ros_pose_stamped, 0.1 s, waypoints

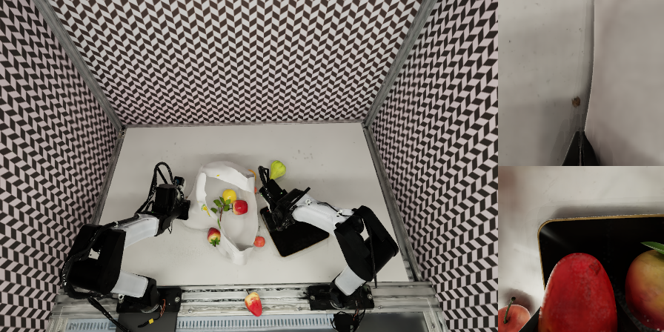R 244 -113 38, 13 11 -98, 37 -93 -5, 51. L 331 233 29, 61 -12 -78, -20 -98 0, 2. Camera -111 -29 978, 54 1 -84, -1 -100 -2
right_pose: {position: {x: 0.2437, y: -0.1128, z: 0.0379}, orientation: {x: -0.978, y: -0.187, z: -0.077, w: 0.042}}
right_gripper: {position: 0.0508}
left_pose: {position: {x: 0.3307, y: 0.2327, z: 0.0292}, orientation: {x: 0.940, y: -0.093, z: 0.327, w: 0.033}}
left_gripper: {position: 0.0021}

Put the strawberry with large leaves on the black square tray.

right_pose: {position: {x: 0.2435, y: -0.1125, z: 0.0379}, orientation: {x: -0.978, y: -0.188, z: -0.078, w: 0.044}}
right_gripper: {position: 0.0633}
left_pose: {position: {x: 0.3315, y: 0.2325, z: 0.0298}, orientation: {x: 0.940, y: -0.094, z: 0.326, w: 0.032}}
left_gripper: {position: 0.0000}
